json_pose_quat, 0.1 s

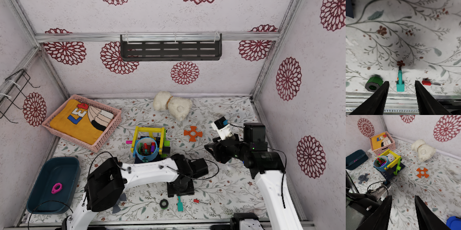R 261 -207 258, 58 58 -57, 64 -76 -12, 44. L 157 -87 44, 1 -2 -100, 9 -100 2, 52. Camera -136 -55 900, 65 -1 -76, -2 -100 0
{"right": {"position": [0.261, -0.207, 0.258], "rotation": [0.209, -0.842, -0.278, -0.412], "gripper": 0.044}, "left": {"position": [0.157, -0.087, 0.044], "rotation": [0.008, 0.999, 0.044, 0.004], "gripper": 0.052}}

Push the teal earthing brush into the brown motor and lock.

{"right": {"rotation": [0.210, -0.842, -0.278, -0.412], "gripper": 0.043}, "left": {"position": [0.156, -0.083, 0.025], "rotation": [-0.004, 0.999, 0.047, 0.003]}}
